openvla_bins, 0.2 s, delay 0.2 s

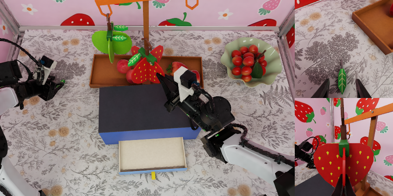R 38 -60 692, -70 -69 20, 71 -64 29, 3. L -345 -61 946, 42 -26 87, 83 51 -25, 44. Camera 867, -1 -43 -90

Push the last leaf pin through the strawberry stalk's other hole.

128 128 128 128 128 128 0 128 130 131 128 128 128 117
